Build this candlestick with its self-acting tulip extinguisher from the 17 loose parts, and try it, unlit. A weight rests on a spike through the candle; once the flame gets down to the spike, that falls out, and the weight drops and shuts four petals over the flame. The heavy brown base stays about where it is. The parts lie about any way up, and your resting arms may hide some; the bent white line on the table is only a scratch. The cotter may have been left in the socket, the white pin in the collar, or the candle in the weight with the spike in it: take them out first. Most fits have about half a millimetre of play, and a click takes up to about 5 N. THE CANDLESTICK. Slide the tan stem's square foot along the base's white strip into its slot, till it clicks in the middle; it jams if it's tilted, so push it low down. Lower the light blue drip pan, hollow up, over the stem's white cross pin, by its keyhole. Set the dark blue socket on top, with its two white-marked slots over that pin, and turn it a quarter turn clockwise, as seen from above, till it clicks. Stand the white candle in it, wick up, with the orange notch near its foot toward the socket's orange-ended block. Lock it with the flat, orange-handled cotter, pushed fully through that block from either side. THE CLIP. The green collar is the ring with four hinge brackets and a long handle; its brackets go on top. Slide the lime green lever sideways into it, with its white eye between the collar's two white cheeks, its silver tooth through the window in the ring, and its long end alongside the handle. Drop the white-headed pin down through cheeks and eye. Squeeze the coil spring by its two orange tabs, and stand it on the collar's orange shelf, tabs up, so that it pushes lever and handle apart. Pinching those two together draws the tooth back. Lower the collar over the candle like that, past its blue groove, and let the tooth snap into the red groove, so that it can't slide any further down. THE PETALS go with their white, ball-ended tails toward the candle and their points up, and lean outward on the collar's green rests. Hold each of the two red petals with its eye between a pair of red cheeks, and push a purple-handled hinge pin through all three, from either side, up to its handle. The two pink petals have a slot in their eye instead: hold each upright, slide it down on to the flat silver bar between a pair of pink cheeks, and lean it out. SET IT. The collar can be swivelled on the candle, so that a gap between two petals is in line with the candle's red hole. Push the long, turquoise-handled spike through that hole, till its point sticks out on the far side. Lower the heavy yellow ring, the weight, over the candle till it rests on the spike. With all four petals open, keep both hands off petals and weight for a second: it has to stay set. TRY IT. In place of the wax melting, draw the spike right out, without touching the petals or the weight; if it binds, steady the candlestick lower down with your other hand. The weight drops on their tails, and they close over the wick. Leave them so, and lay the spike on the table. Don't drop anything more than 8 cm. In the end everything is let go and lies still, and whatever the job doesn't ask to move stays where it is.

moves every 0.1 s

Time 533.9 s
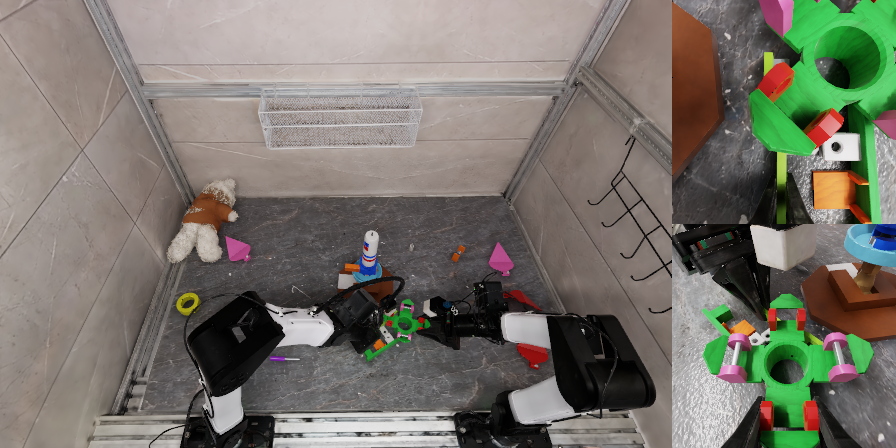C550 R556715345416551519524502597034 L527723345547584527551499414005

L499501498
L499501498
L499501498
L499502498
L499501498
L499501498
L499502498
L499501498
L499501498
L499502498
L499501498
L499501498
L499502498
L499502498
L499501498
L499501498
L499501499
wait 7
L499502497499500500496
L500502496
L500502496
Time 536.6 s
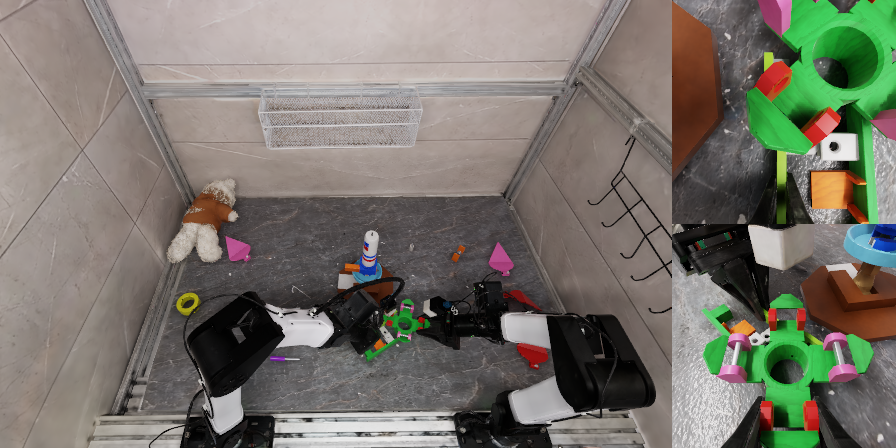C550 R556715345416551519524502597034 L527723344547584527552498415005

L500502496
L500501496
L500501496
L500500497
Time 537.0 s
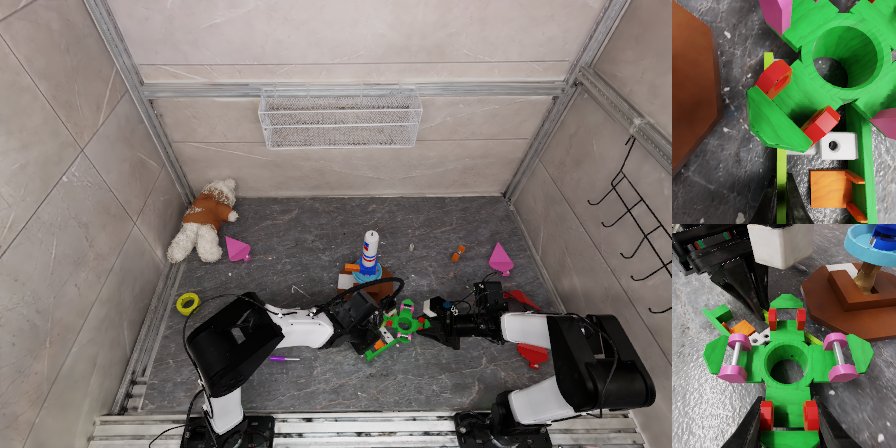C550 R556715345416551519524502597034 L527723344547584527552498415005

L500500497
L500499498
L500499498
L500498498
L501498498
L501497498
L501496498
L501496499
L501495499
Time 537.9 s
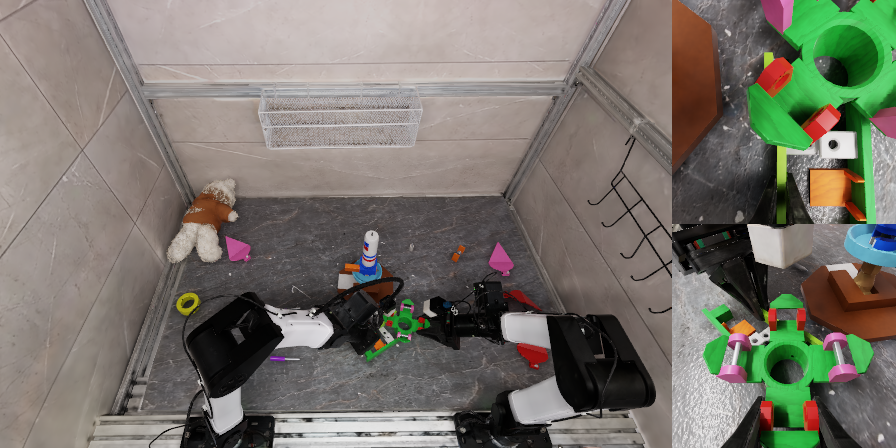C550 R556715345416551519524502597034 L527723344547584527553497415005

L502495499
L502495499
L502495499
L502496500
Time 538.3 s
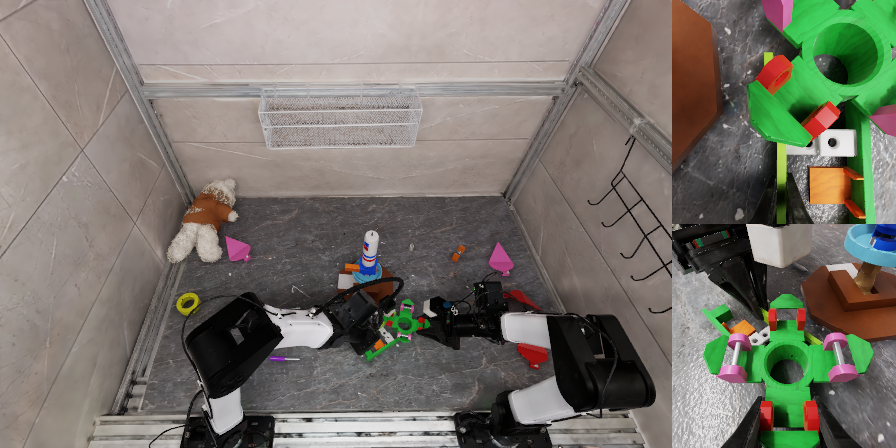C550 R556715345416551519524502597034 L527723343547584526553497415005

L502496500
L502497501
L501497504
L501497504
L501497504
L501497504
L501497503
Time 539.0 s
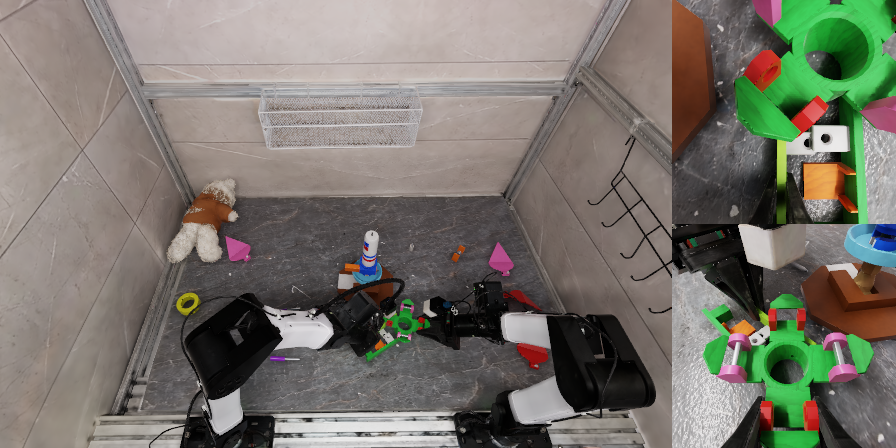C550 R556715345416551519524502597034 L527723342547585526552497415005

L501497503
L502497503
L502497503
L502497503
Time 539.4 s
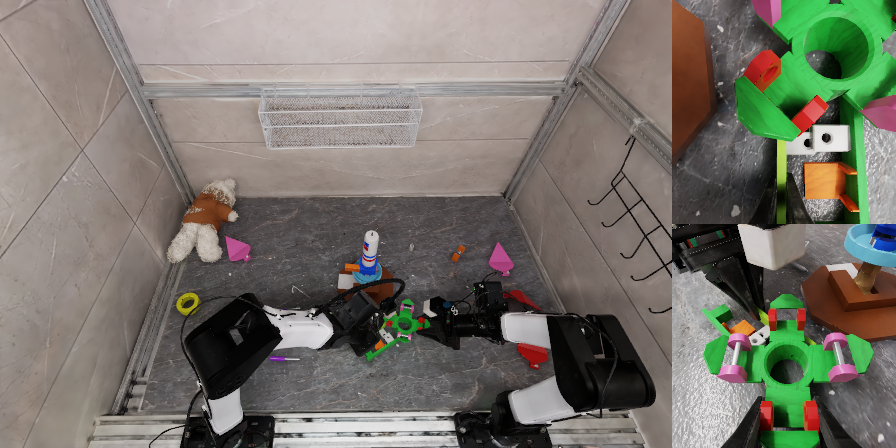C550 R556715345416551519524502597034 L527723343547585526551498414005

L502498502
L502498502
L502497502
L502498502
L502498502
L502498502
L502498502
L502498502
L502498502
L502498502
L504499500
L505500498502499498496
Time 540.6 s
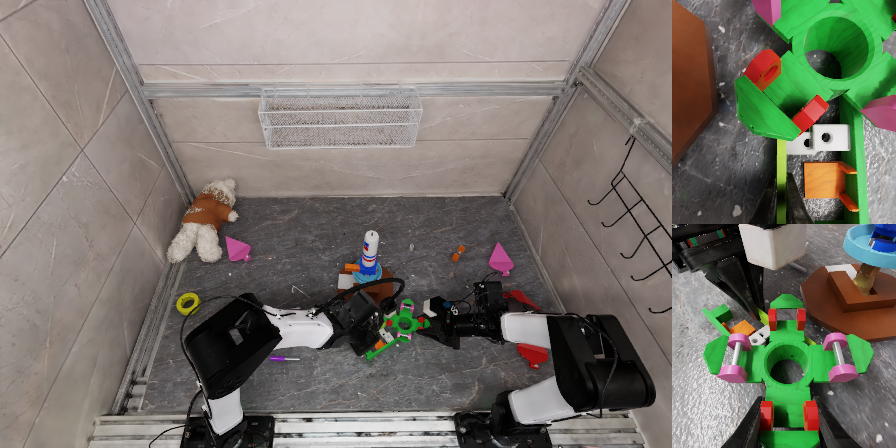C550 R556714345416551520524501597034 L527723343547585526552498414005

L505500498
L505500498
L504500499501500499496
L504499499
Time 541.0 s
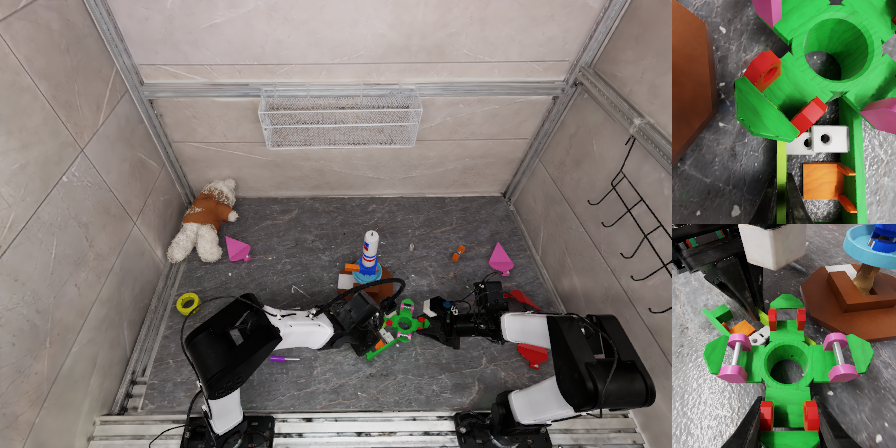C550 R556714345416550520523501597034 L527723343546585526552498415005

L504499499500500501496
L504499498
L504499499500501502496
L504499499499501502496
L504500499
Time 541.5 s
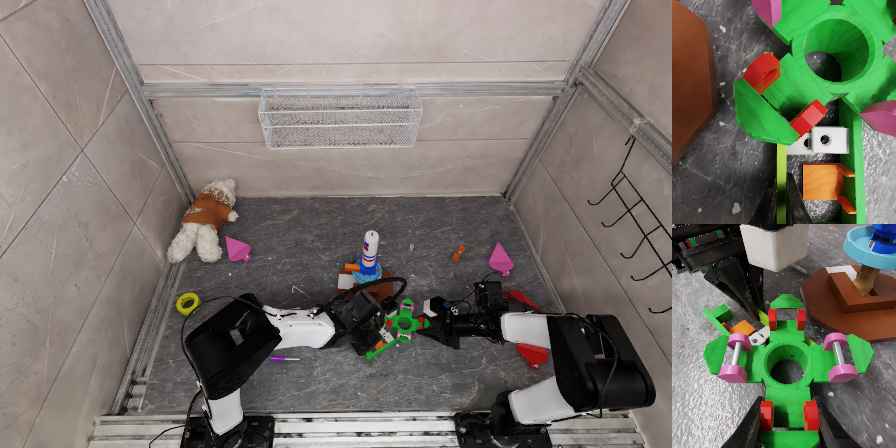C550 R556714345416550519523502597034 L527722343545586526553498415005

L504500499499501502496
L504501499499501502496
L504501499499501503496
L502501500
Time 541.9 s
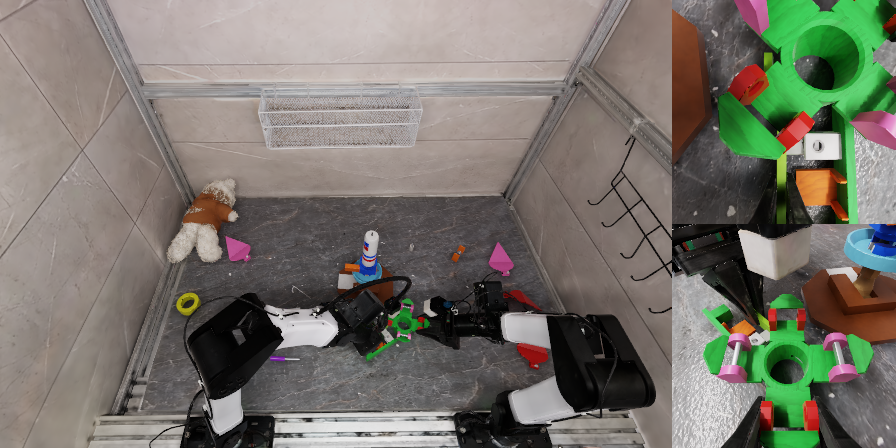C550 R556714345415549519523502597034 L528722342544587524552498414005

R501502500 L499502501
L499502502
L499502502
L499502502
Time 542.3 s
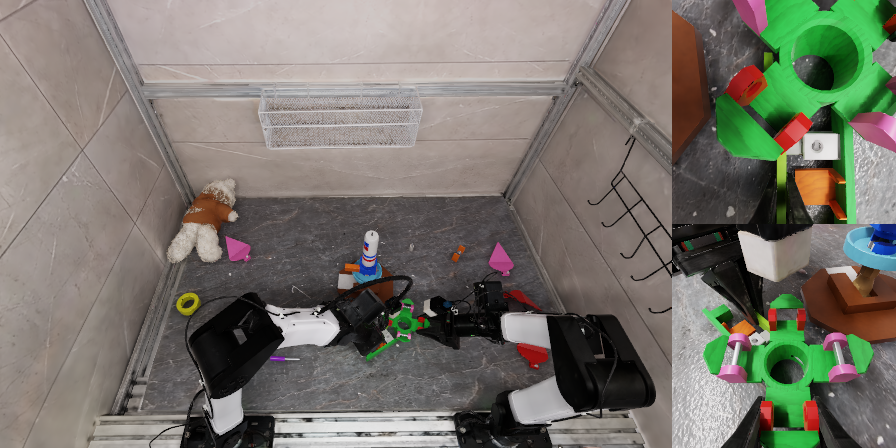C550 R556714345415550519523502597034 L529722342543587524551498414005

L498501501
L498501501
L498501501
L498501501
hold
L500500498
L501500496501499500496
L501500496
L500500496
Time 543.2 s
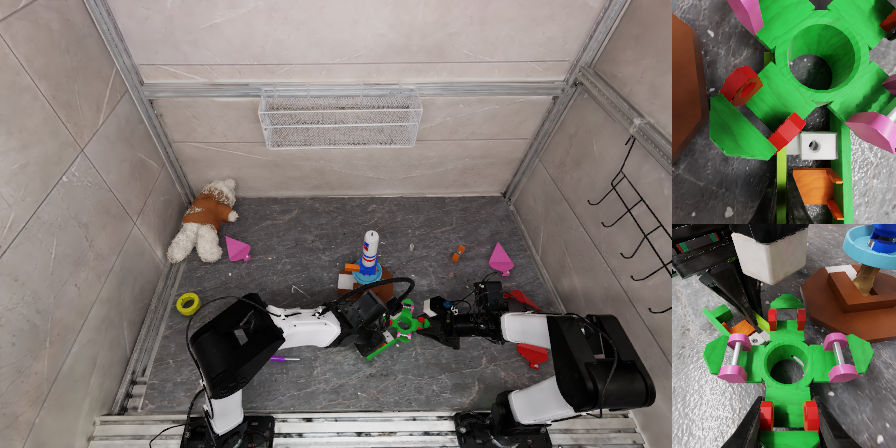C550 R556714345416550519524502597034 L529722342542587525551500414005

L499500498
hold
L499500498
L499500498
L499500498
L499500498
